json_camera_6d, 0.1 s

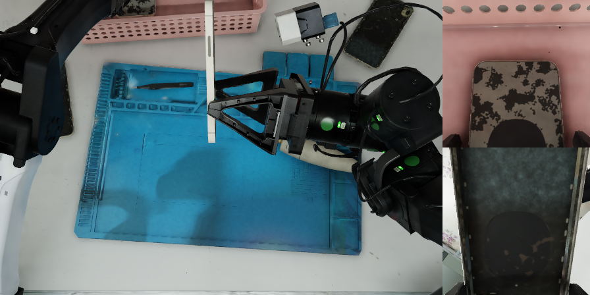R 0 -52 594, -99 -16 -5, 0 -34 94, 70. L -157 -310 992, -4 -32 95, 100 -6 3, 82. Camera 859, 0 -32 -95
{"right": {"position": [0.000, -0.052, 0.594], "rotation": [0.165, -0.926, -0.339, 0.005, -0.343, 0.939], "gripper": 0.070}, "left": {"position": [-0.157, -0.310, 0.992], "rotation": [-0.044, -0.947, -0.318, 0.998, -0.055, 0.027], "gripper": 0.082}}

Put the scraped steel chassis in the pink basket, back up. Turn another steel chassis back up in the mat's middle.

{"right": {"position": [0.000, -0.052, 0.594], "rotation": [0.164, -0.926, -0.340, 0.005, -0.344, 0.939], "gripper": 0.030}, "left": {"position": [-0.156, -0.323, 0.961], "rotation": [-0.054, -0.928, -0.368, 0.998, -0.061, 0.009], "gripper": 0.083}}
